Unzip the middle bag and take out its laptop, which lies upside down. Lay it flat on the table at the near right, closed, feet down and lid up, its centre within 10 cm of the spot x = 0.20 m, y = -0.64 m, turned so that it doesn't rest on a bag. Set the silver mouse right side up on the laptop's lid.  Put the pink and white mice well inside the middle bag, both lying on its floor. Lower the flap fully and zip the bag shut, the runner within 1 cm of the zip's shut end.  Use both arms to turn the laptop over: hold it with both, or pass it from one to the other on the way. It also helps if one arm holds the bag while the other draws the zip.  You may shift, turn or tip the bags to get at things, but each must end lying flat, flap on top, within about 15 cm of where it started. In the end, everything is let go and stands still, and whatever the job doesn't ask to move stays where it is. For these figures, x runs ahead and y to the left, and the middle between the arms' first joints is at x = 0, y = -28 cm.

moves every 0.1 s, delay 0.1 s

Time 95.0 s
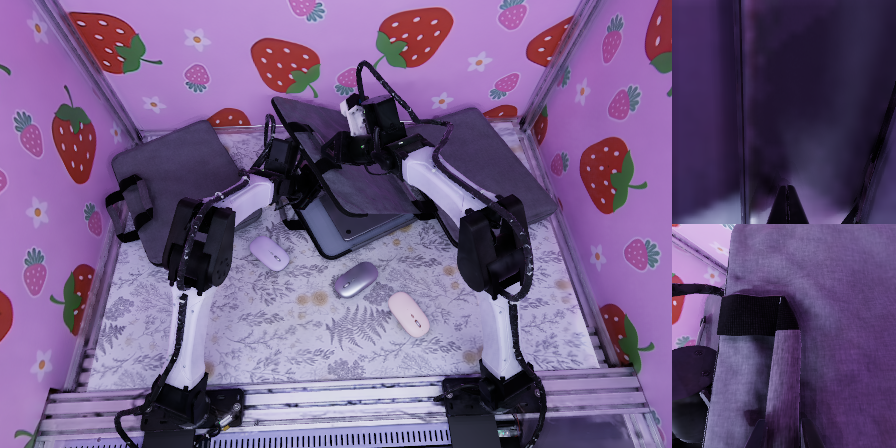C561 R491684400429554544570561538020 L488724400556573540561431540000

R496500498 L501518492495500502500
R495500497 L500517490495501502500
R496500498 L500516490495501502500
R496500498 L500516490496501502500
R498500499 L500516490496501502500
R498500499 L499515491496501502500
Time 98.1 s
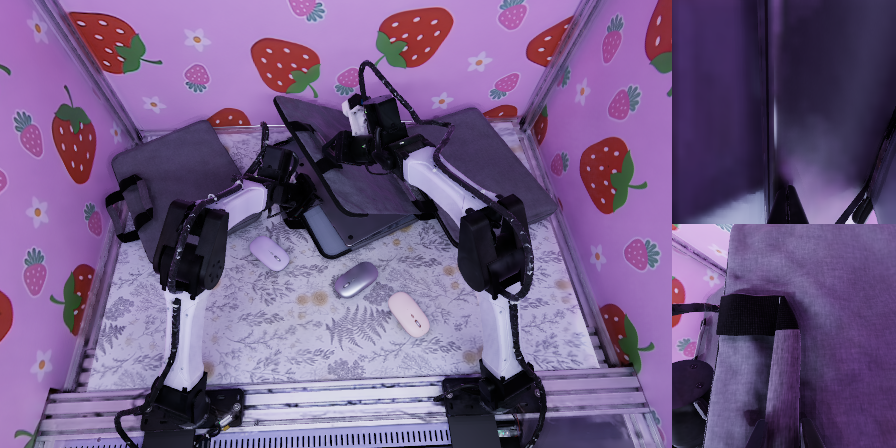C561 R492684400428554544569562536020 L486725392560573534561431540000

L484516505501496504500
L483514504499496504500
L482512502499496505500
L482512501498496505500
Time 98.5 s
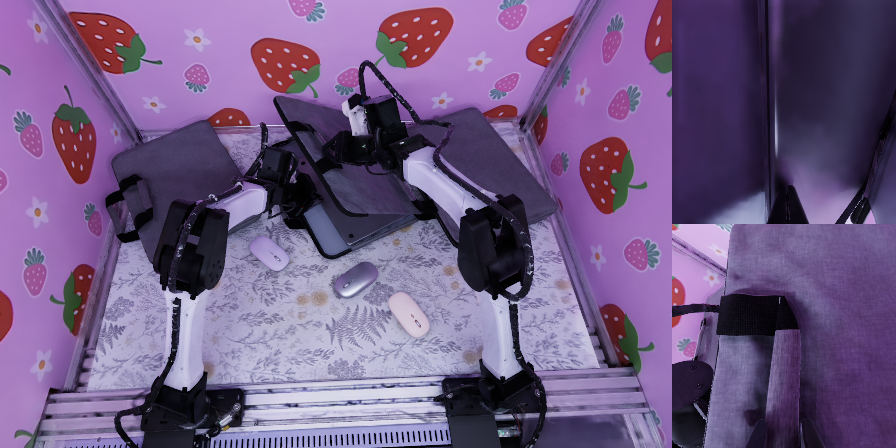C561 R492684400428554544569562536020 L486725393561571536560429538000

L482512501498496505500
L481512501498496505500
L481512501498496505500
L482512501498496505500
L482512501498496505500
L482512501498496505500
L482512501498496505500
L482512501498496505500
L482512501498496505500
L482512501498496505500
L482512501498496505500
L482512501498496505500
L482512501498496505500
L482512501498496505500
L500500500500500500500
hold
L497500502
L495501501
L495501501
L495501501
L495501501
L495501501
L495502501
L495492500
L495482500
L493471502500498501500
L492461503500497502500
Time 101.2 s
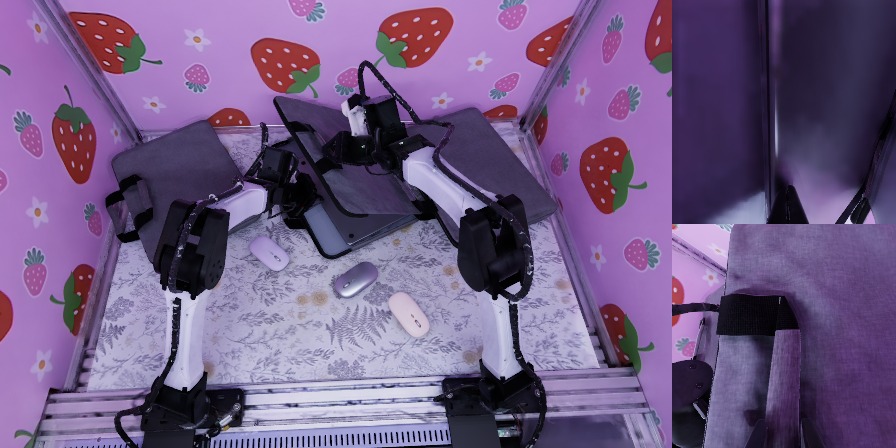C561 R492684400429555544570562537020 L486725393561571535560430538000

L488458504501496503500
L485454506502495503500
L482455508505495502500
L480455510507496501500
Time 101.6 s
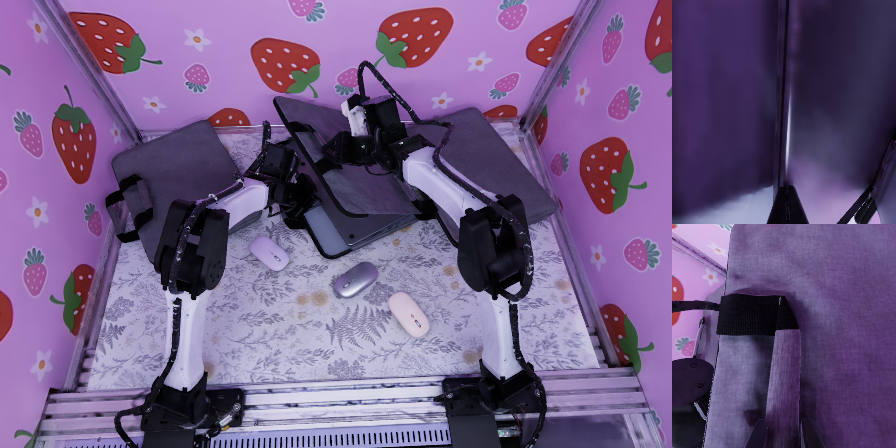C561 R492684400429555544570561537020 L485726390556577530564437544000

L479459511511497497500
L479461511514499494500
L477465511514499494500
L477470514513499495500
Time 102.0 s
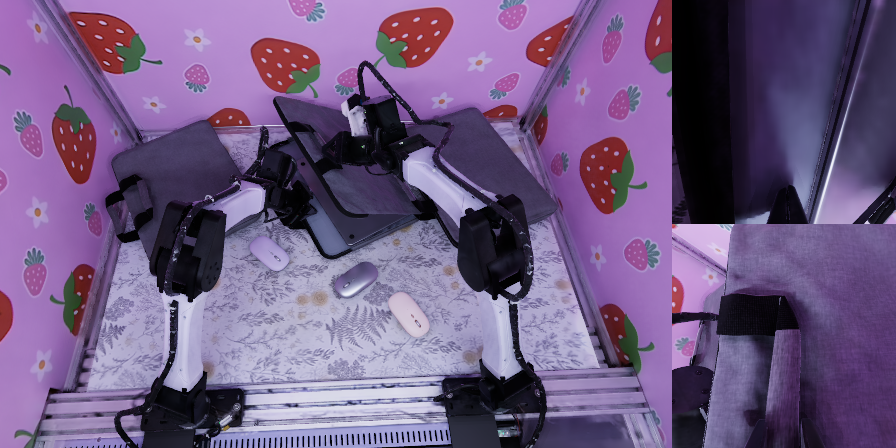C561 R492684400429555544570561537020 L481728386554579527565440547000

L481473515511498497500
L483476515509496499500
L483476515508495501500
L483475515507495501500
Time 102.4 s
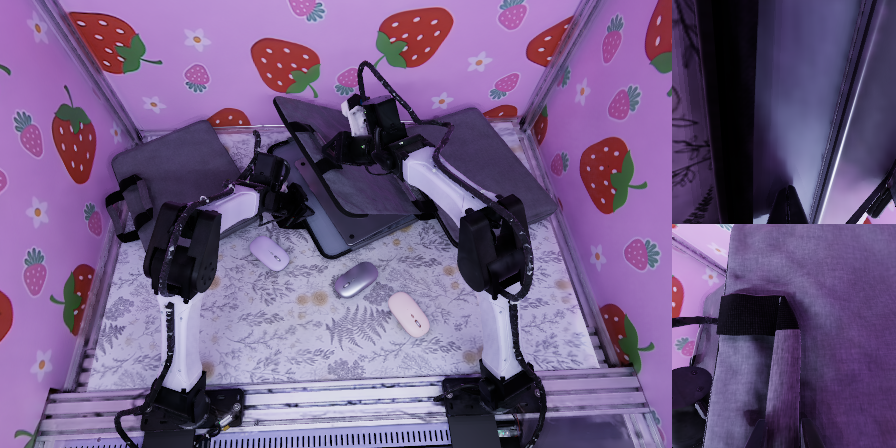C561 R492684400429555544570561537020 L480728385557577528563436545000

L483475515507495501500
L483475515507495501500
L483475515507495501500
L483475515507495501500
L485476514507496501500
L491477512507498500500
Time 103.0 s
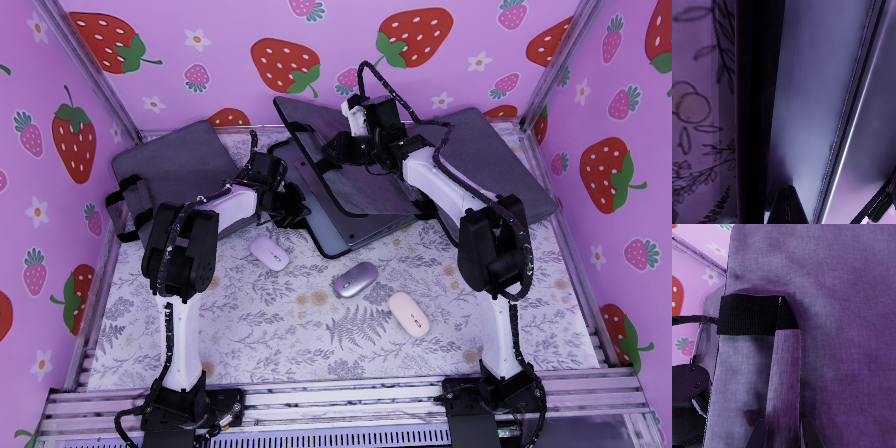C561 R492684400429555544570561537020 L477728386555578530563438547000

L501477510507500498500
L508479507507502496500
L510482506506503496500
L509487505505503496500
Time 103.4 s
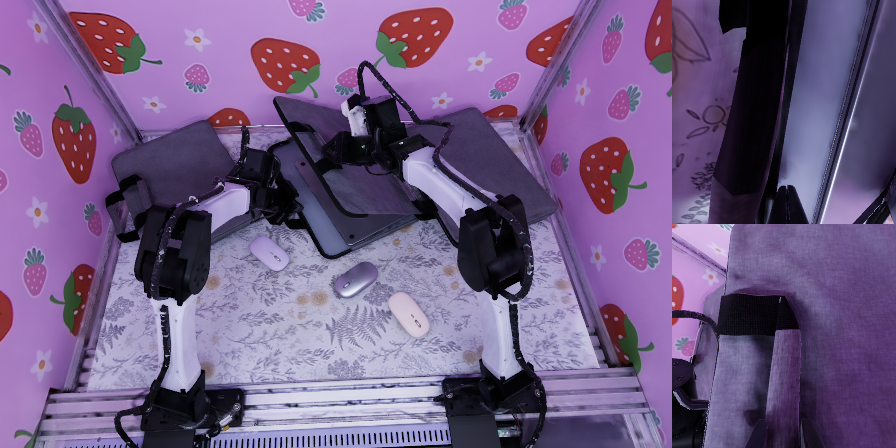C561 R492684400429555544570561537020 L473724388551579534563438547000

L508493504503502497500
L506496503502502497500
L504497502
L503498502
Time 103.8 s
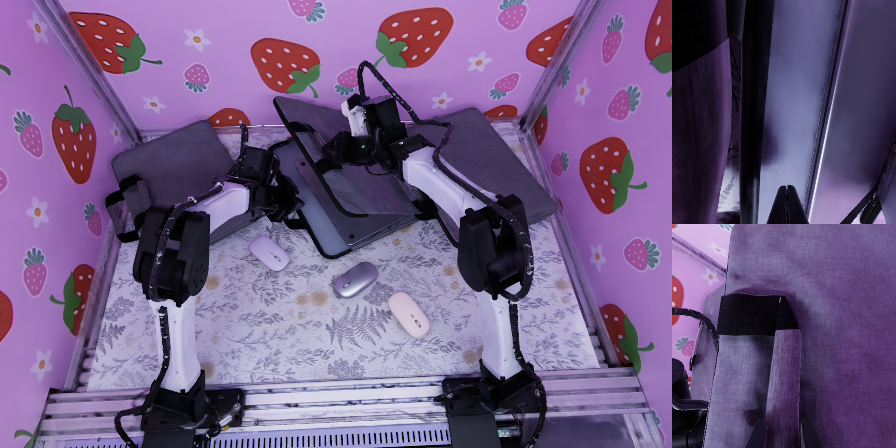C561 R492684400429555544570561537020 L474723389554577536562436545000

L502499501
hold
hold
hold
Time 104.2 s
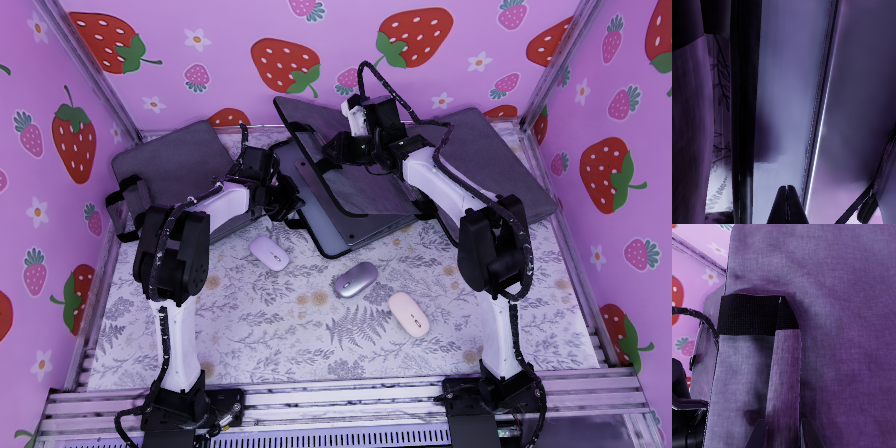C561 R492684400429555544570561537020 L474722389555576536562435544000

L503505502
L506509503
L510516505
L513524506
L512527506499500501500
L509528504
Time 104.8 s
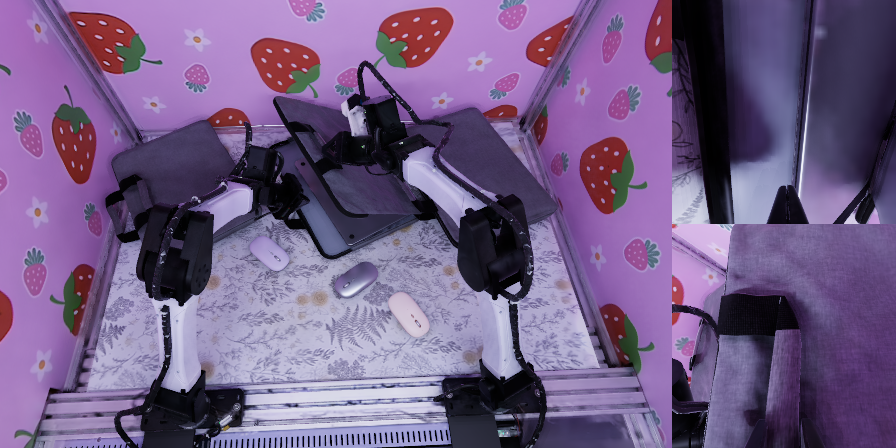C561 R492684400429555544570561537020 L478722391556574537562433540000

L506522503497498501500
L505516505498497501500
L506514506498497501500
L507515506498497502500
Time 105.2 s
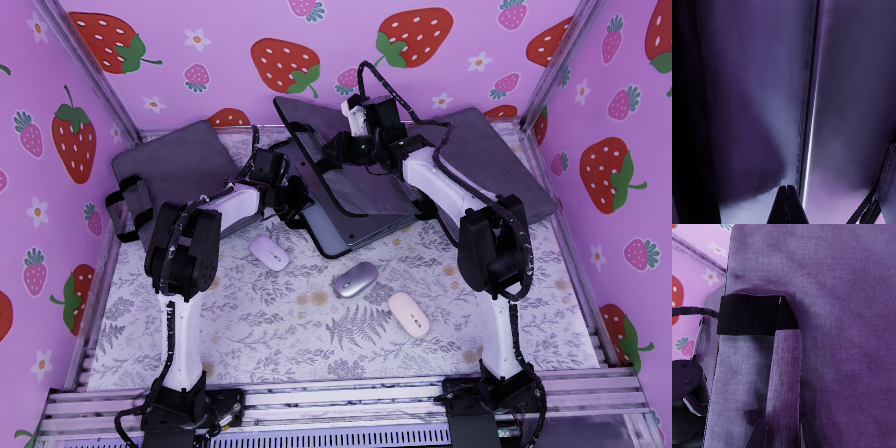C561 R492684400429555544570561537020 L480725392557574537562432540000

L510517507497497502500
L512518506496497502500
L508519504496497502500
L506520502495497503500
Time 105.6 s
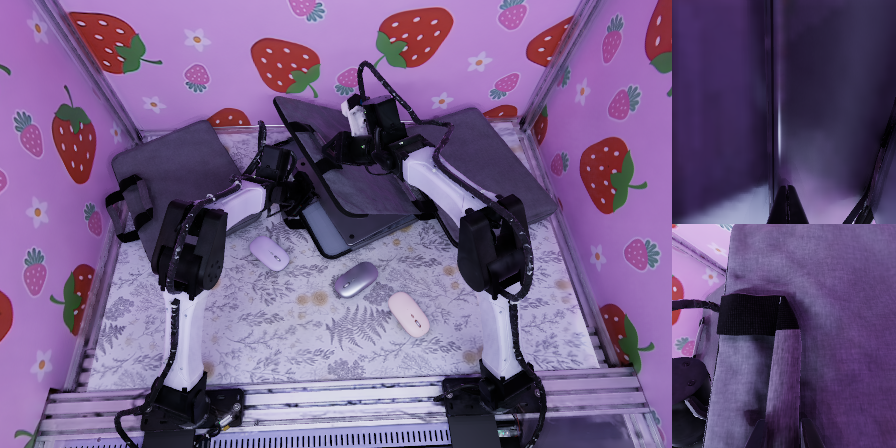C561 R492684400429555544570561537020 L485724395557572538561431538000

L504520501495497503500
L505520503495497503500
L504521500494497503500
L503522499494497503500
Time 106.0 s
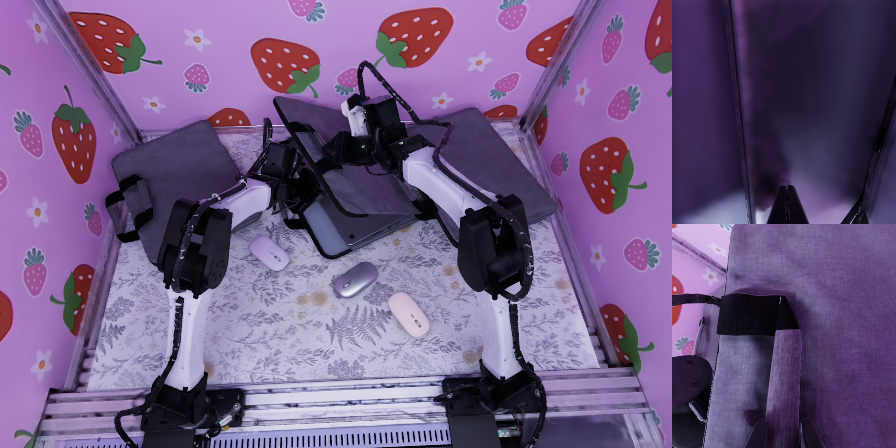C561 R492684400429555544570561537020 L487724397558572539561430538000

L502522499494497503500
L503522499494497504500
L502522499494497504500
L500522497494497504500
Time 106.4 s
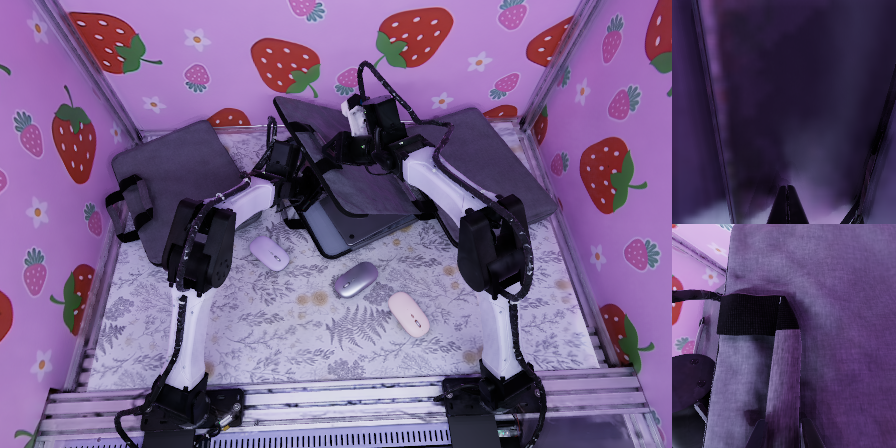C561 R492684400429555544570561537020 L490723398558572539561430538000

L497523496494497503500
L496524495493497503500
L496524495494498503500
L496524495494498503500
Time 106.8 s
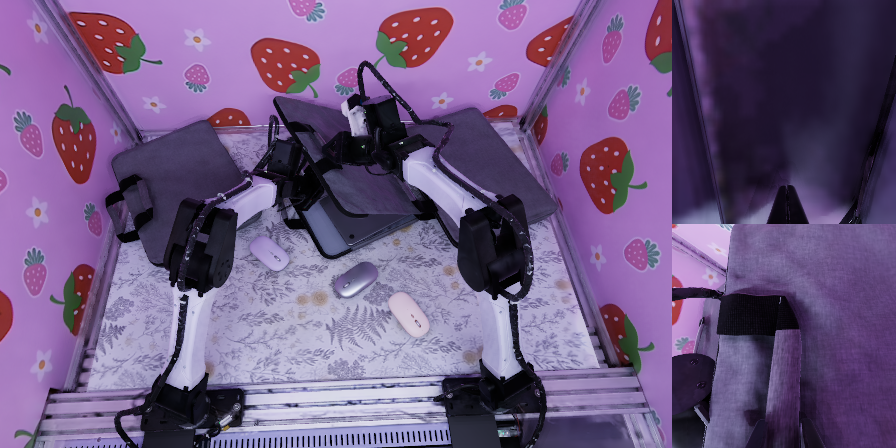C561 R492684400429555544570561537020 L490723399557572539561430538000

L496523495494498503500
L496522494494498503500
L496521492494499503500
R498498499 L497518491494500503500
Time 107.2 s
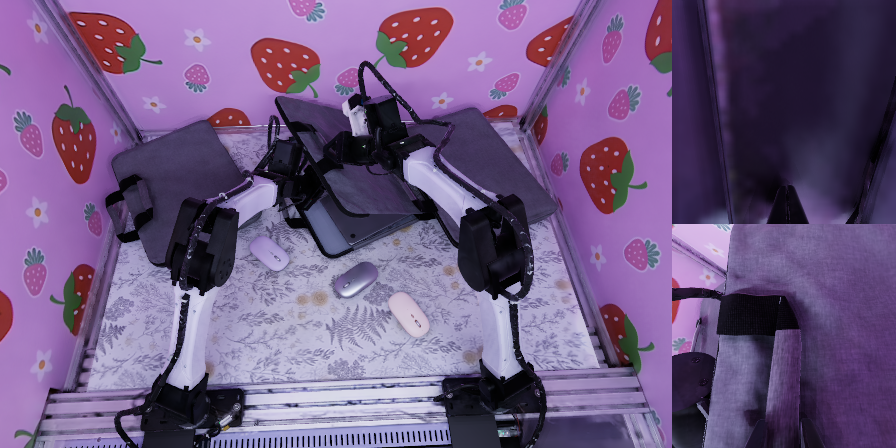C561 R492684400430555545571560537020 L490724400556572540561431539000

R498498499 L497517491494500502500
R498498499 L497517491495500502500
R497498499 L497516491495500502500
R497498499 L497516491495500503500
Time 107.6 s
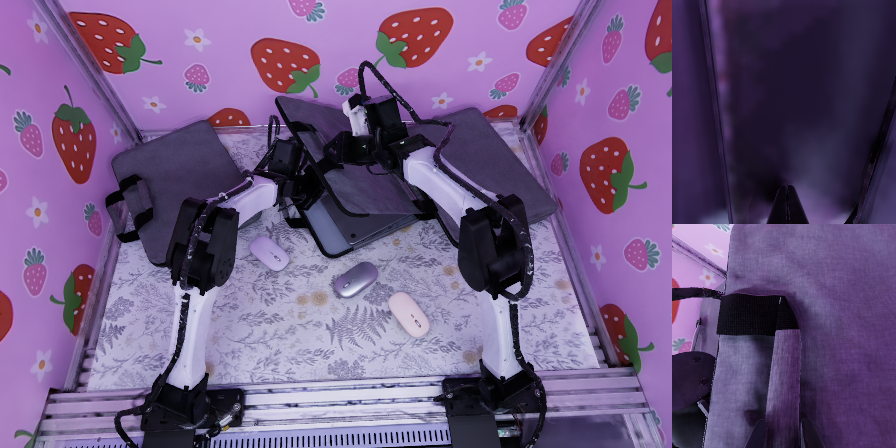C561 R492684400430555545571560537020 L490724400557572540560431539000

R497499499 L497516491495500503500
R498498499 L497515491495500502500
R498498499 L497515492496500502500
R498498499 L497515492496500502500
R498499499 L497515492496500502500
R498499499 L497515491495500503500
R498498499 L497516491495500503500
R498499499 L497516491495500503500
R498499499 L497515492496500502500
R498498499 L500499493496500502500
R498499499 L502483494496500502500
R498499499 L502470494496500502500
R498499499 L502457495497501502500
R497499498 L503456497
R497499498 L503455500504502498500
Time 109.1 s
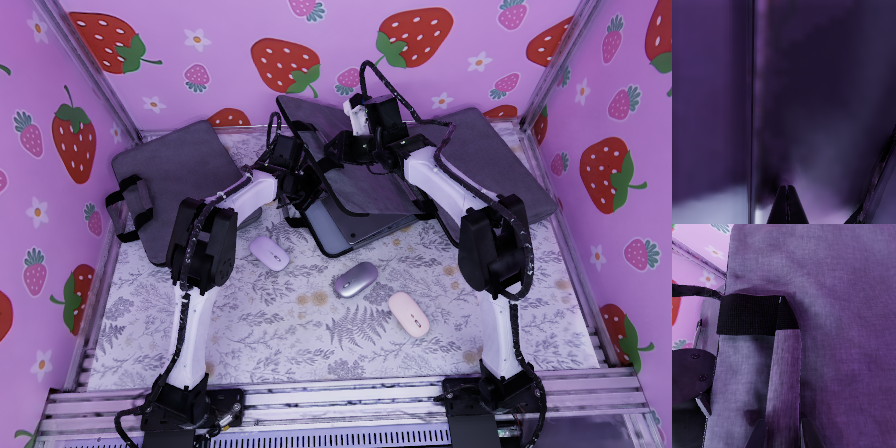C561 R493684401429555545571561536020 L489723397553578533563438547000

R498500498 L496461501507501497500
R498499499 L490463499509501496500
R498500498 L482467495509501496500
R498500499 L478466497511502495500
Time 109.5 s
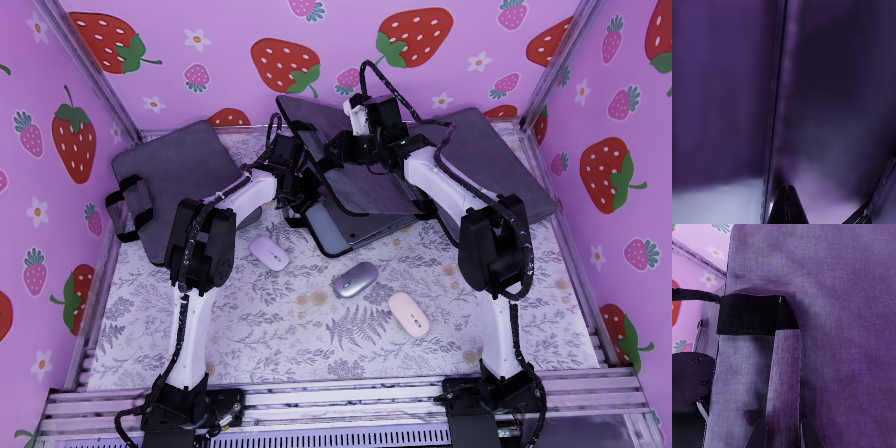C561 R492684400429555545570561536020 L487724393551581529564441550000

L477468500512502495500
L476470504513502495500
R503501502 L485470510515502495500
R503501502 L490478512514502496500
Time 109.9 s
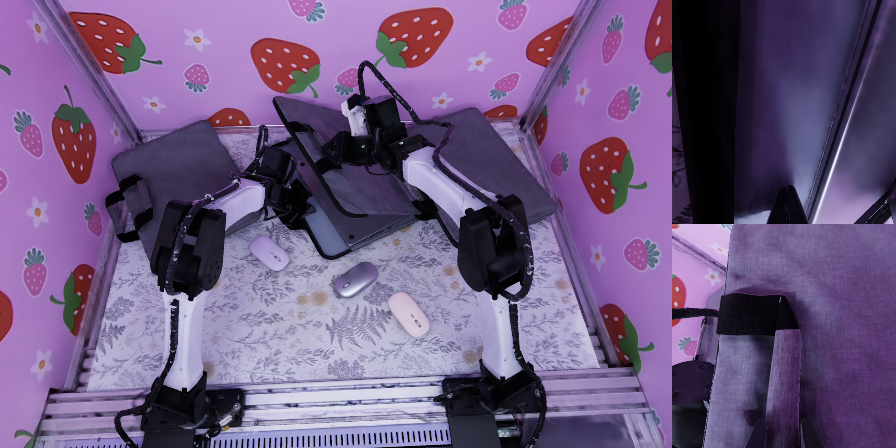C561 R491684400428554543569562537020 L480727387553581527564442550000

R503501502 L497485515513501496500
R503501502 L499493516512500497500
R503500502 L500498515510500499500
R502501502 L500502514509499499500
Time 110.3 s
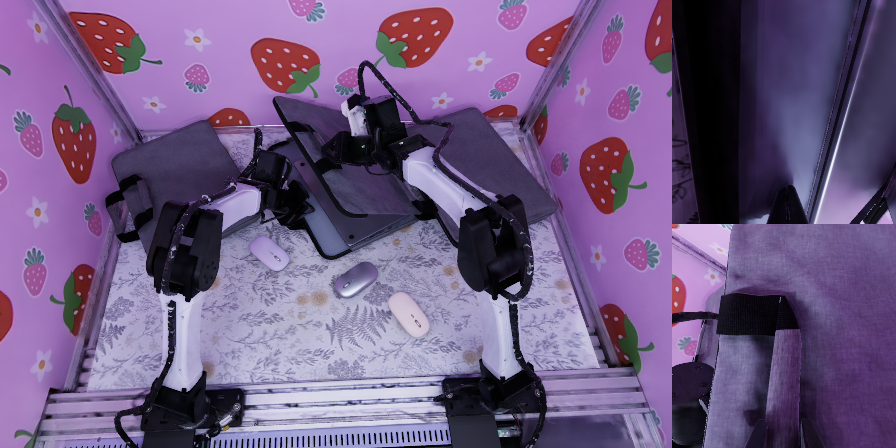C561 R491684400428554543569562537020 L480728388556577531562437546000

R503501502 L500503512507499500500
R502501502 L498504509505499501500
R502501502 L496504506503498502500
R502501502 L494504504502498503500
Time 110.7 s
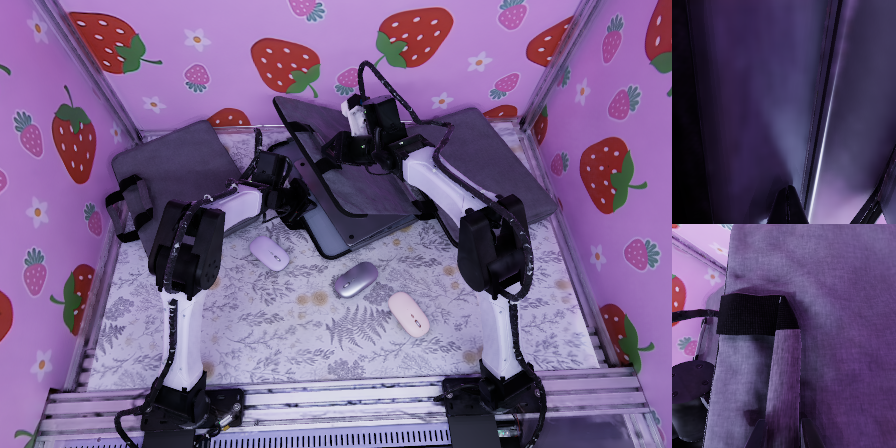C561 R491684400428554543569562537020 L481728391558574535561433542000

R502500502 L493504503501498503500
R502500502 L493504503501498503500
R502501502 L493504503501498503500
R502501501 L493504503501498503500
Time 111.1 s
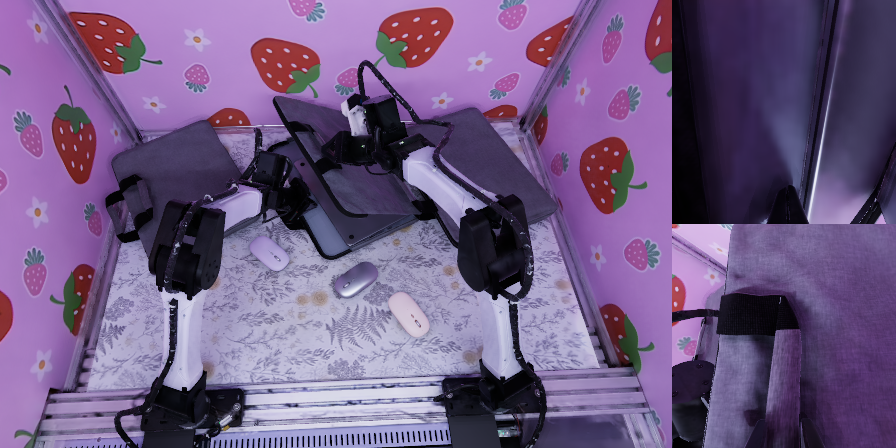C561 R491684400428554544569562537020 L482728391558574535561432542000

R502501501 L493504503501498503500
R502501501 L493504503501498503500
R501501501 L493504503501498503500
R501501501 L493504503501498503500
R501501501 L493504502501498503500
R501501501 L493504502501498503500
R502501501 L493504503501498503500
L493504502501498503500
L493504502501498503500
L496504504501498503500
L499504506501498503500
L503504508501498503500
L506504508500498503500
L508504506500498503500
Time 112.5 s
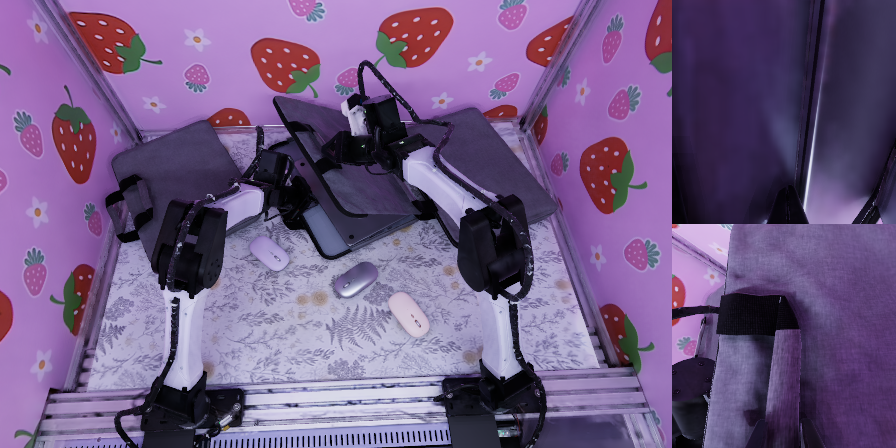C561 R491684400428554544569562537020 L483728393558573536561432541000

L509504505500498503500
L507504502499499503500
L507504501
L508504501
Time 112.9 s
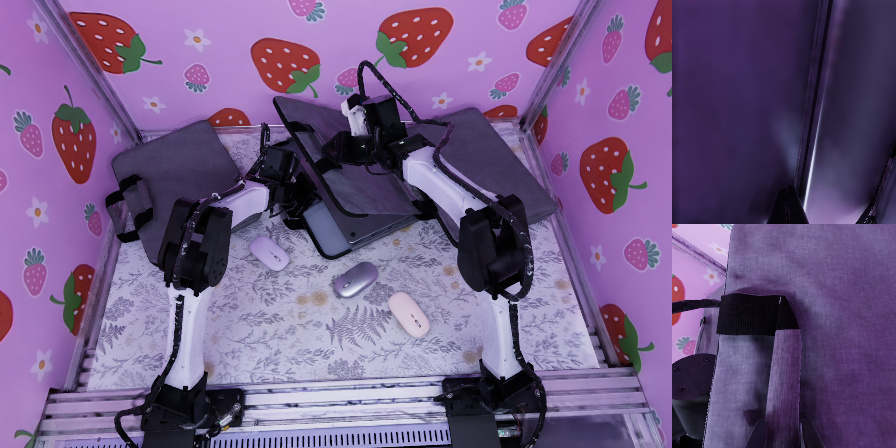C561 R491684400429555544570561537020 L485728396557574537561432541000

L509504501
L508504500
R498499499 L509504501
R498498499 L511504501
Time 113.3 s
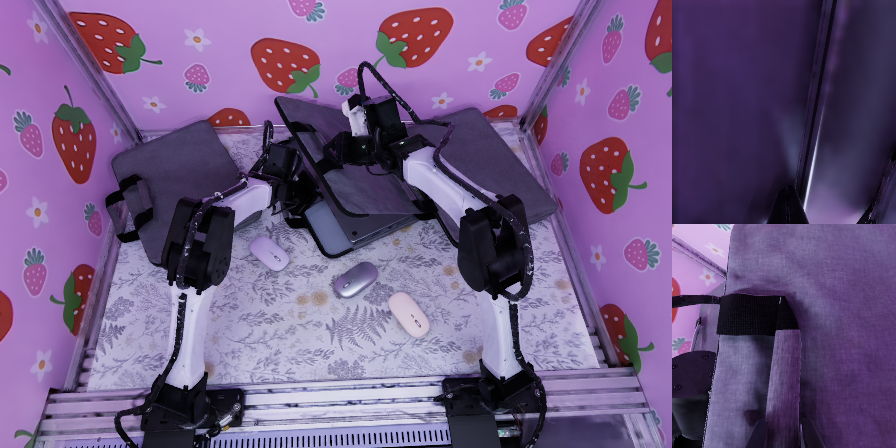C561 R492684400430555545571560537020 L486728397556575536561433542000

R498498499 L512504501
R497498498 L510504500
R495498497 L508504499
R495498497 L508504499
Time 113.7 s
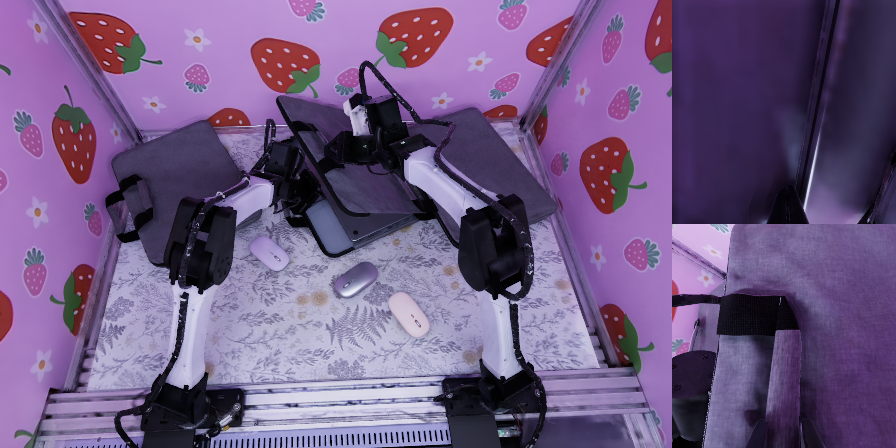C561 R493685401430555545571560537020 L487728397556575536562434543000

R495498497 L508504499
R496498497 L509504499
R496498497 L509504499
R496498497 L508504499
R496498497 L508504499
R496498497 L508504499
R496498498 L508504499
R496499498 L508504499
R496498498 L508504499
R497498498 L509504499
R497498498 L508504499
R497499498 L508504499
R497499498 L508504499
R497498498 L508504499
R497498498 L508504499
R497498498 L509504499
R497499498 L508504499
R497499498 L508504499
R497499498 L508504499
R497499498 L510504500
R497499498 L512504501
R498499499 L512503500502500500514
R498499499 L511503500502500500507
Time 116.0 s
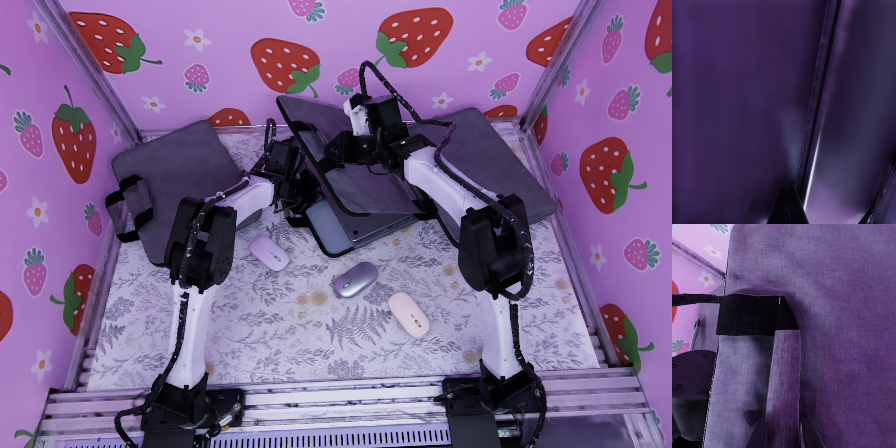C561 R493685401430555545571560537020 L487728397555576535562435544001

R498499498 L511503500503500500508
R497499498 L512504501503501499500
R497499498 L511502500503501499510
R497499498 L511501499503501498509
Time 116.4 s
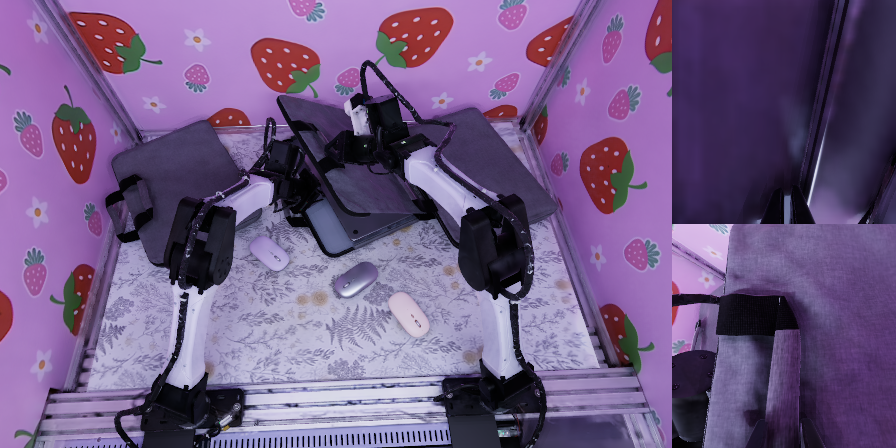C561 R493684401430555545571561536020 L486727397554576535562435545006

R497499498 L510501499504501498513
R497499498 L511500499505501497510
R497499498 L510499499505501497513
R497499498 L511499499505502496509
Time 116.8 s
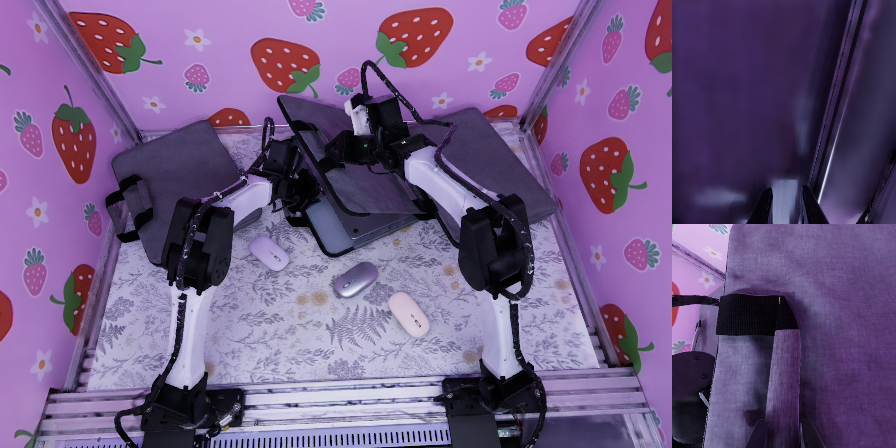C561 R493684401430555545571561536020 L485726397554576535562435545018

R497499498 L510499499505502496513
R497499498 L510498500505502495510
R497499498 L510498500506502495515
R497499498 L511498500506502495511
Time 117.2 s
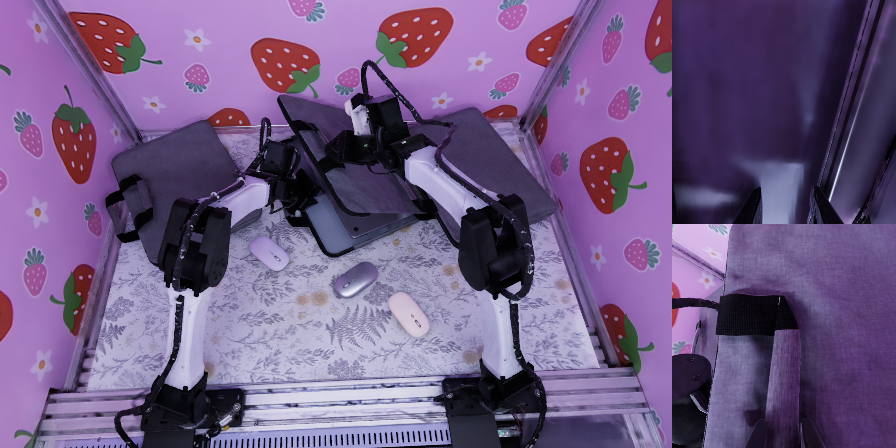C561 R493684401430555545571561535020 L485725396556575536560434545030

R497499498 L511497500506502495515
R496499498 L511498500506501495511
R496499498 L511497500506501495515
R497499498 L511497500506501495510
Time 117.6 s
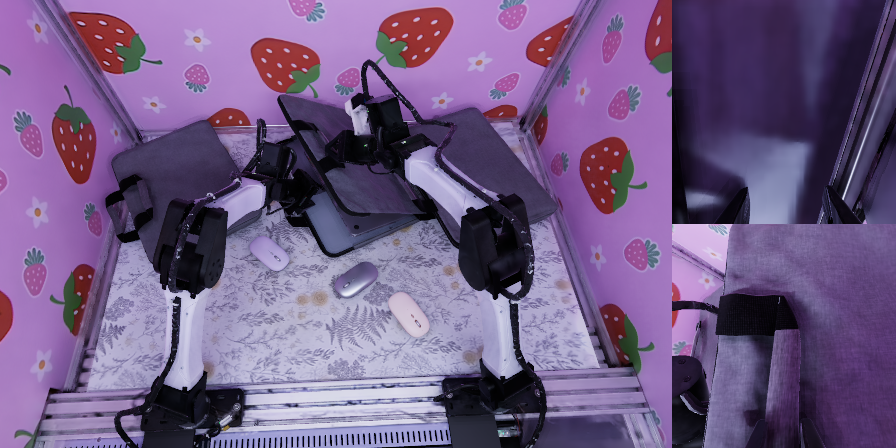C561 R493684401430555545571561535020 L484724395558573537558431543045

R497499498 L511497500506501496514
R496499498 L511497500506501496510
R497499498 L512497500506501496514
R496499498 L512497501506501496510
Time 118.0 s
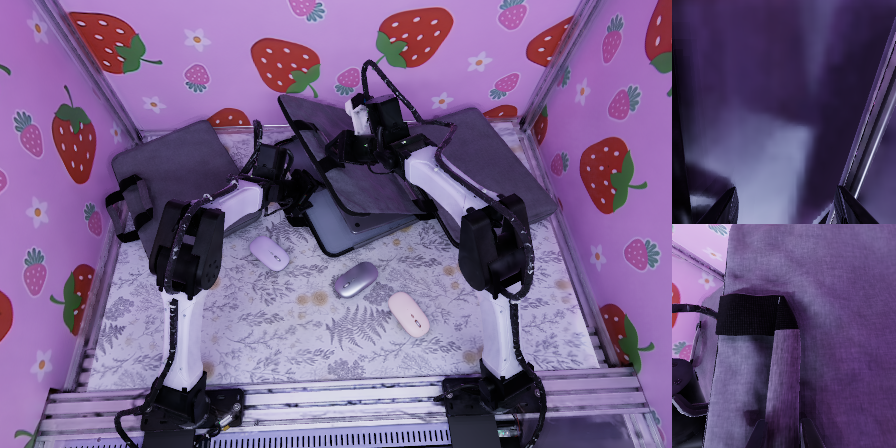C561 R493684401430555545571561535020 L483722395560570539556429542059

R496499498 L512497501506501496514
R496499498 L512497501506501496510
R496499498 L512497501506501496514
R496499498 L512497501506500496510
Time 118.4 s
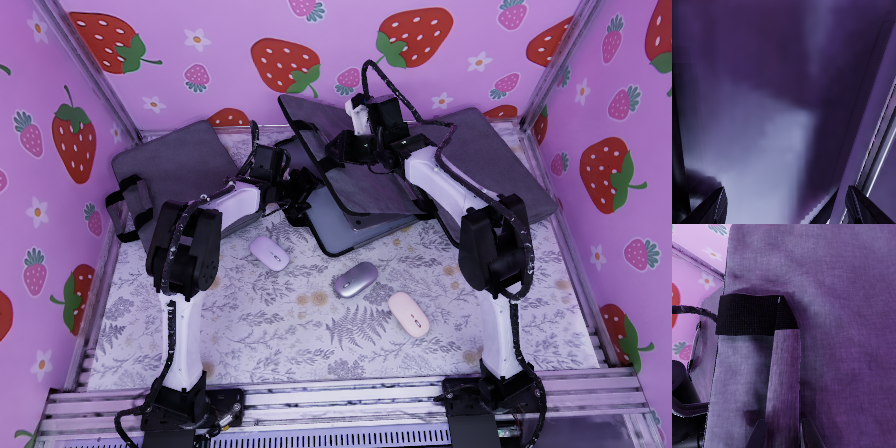C561 R493685401430555545571562535020 L483721395562567539554426540073

R496499498 L512497501506500496513
R496499498 L512497501506500497509
R496499498 L512499501505500498506
R496499498 L512501501504500499500
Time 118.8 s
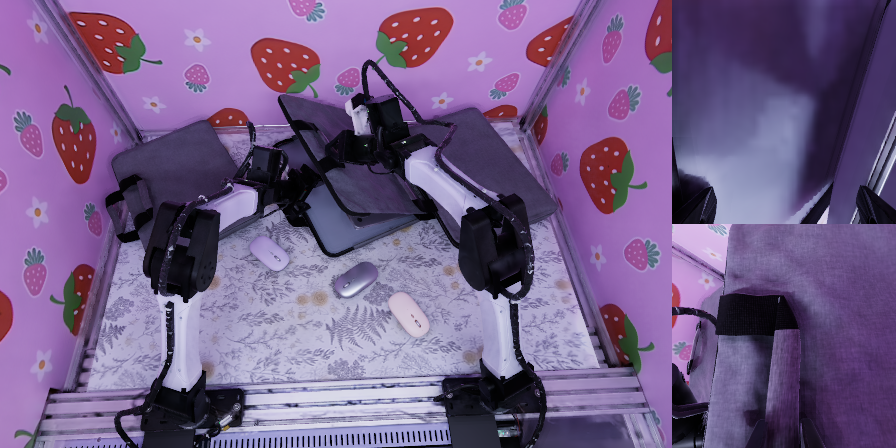C561 R493685401430555545571562535020 L483720395565564541552424538085

R496499498 L512501501504500499500
R496499498 L512501501504500499500
R496499498 L512501501504500499500
R496499498 L512501501504500499500
R496499498 L512501501504500499500
R496499498 L512501501504500499500
R496499498 L512501501504500499500
R496499498 L512501501504500499500
R496499498 L512501501504500499500
R496499498 L512501501504500499500
R496499498 L511501501504500499500
R496499498 L516487505509501496500
R496499498 L521474509513502493500
R496499498 L522465511516503492500
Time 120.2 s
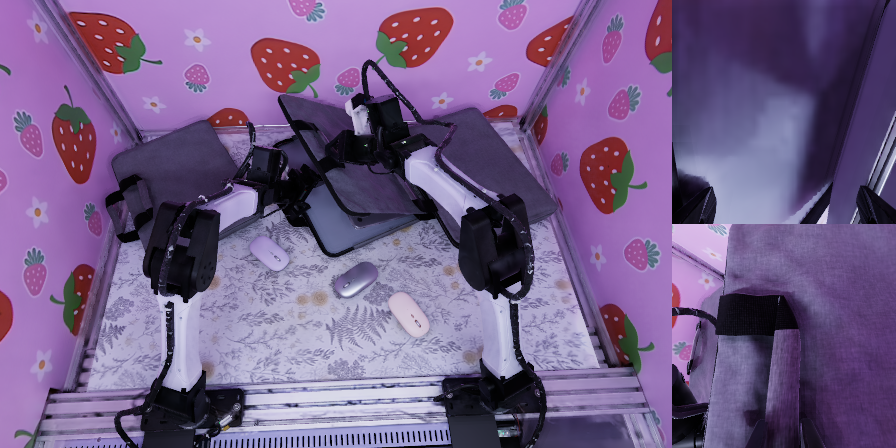C561 R493685401430555545571562535020 L483720395565564541552423538085

R496499498 L522457513518504491500
R496499498 L522458512518503489500
R496498498 L521460512519503488500
R496499498 L522461512519503487500
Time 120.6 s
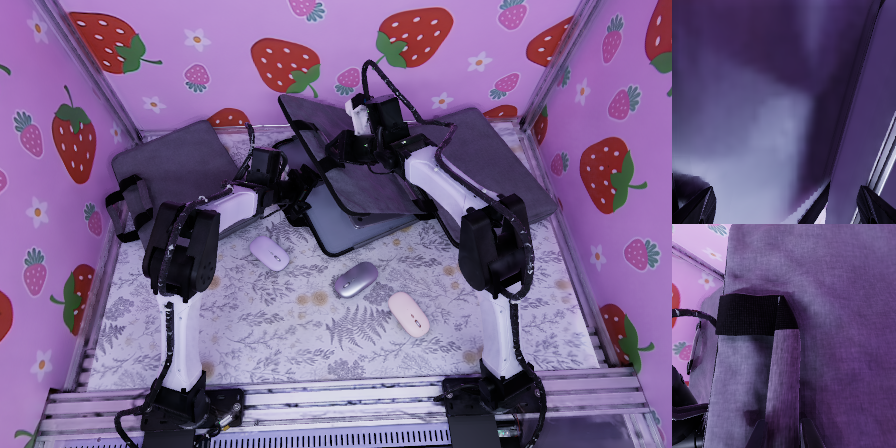C561 R493685401430555545571562535020 L484719395566562542550421537085

R496499498502498499490 L522461511519503486500
R496499498502498499490 L523462510519503484500
R496499497502498499490 L523462509520503483500
R496499497502497499490 L524462509520503482495
